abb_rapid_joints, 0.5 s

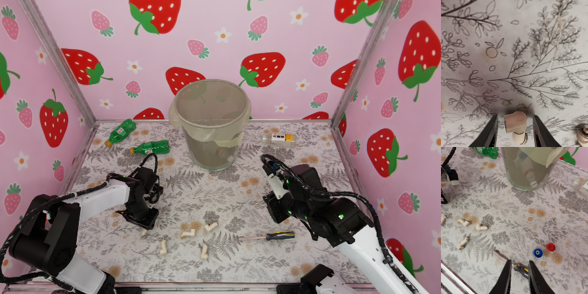R joints 32 48 56 -54 0 0, 208 -177 234, 59 36 -72, 52 -85 0, 22. L joints -20 91 49 -49 0 4, 228 222 20, -1 0 -100, -40 -92 0, 39. Camera -146 -43 875, 64 0 -76, -1 -100 -1
T_ROB_R: MoveAbsJ [31.6,47.9,56.1,-54.1,0.2,-0.2], vmax, fine, tool0;
T_ROB_R: g_MoveTo 21.9;
T_ROB_L: MoveAbsJ [-19.9,91.2,49.0,-48.7,-0.5,3.8], vmax, fine, tool0;
T_ROB_L: g_MoveTo 39.4;

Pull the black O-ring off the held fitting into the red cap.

T_ROB_R: MoveAbsJ [31.6,47.9,56.1,-54.1,0.4,0.0], vmax, fine, tool0;
T_ROB_R: g_MoveTo 11.6;
T_ROB_L: MoveAbsJ [-20.2,87.6,53.1,-55.6,0.4,2.9], vmax, fine, tool0;
T_ROB_L: g_MoveTo 13.0;
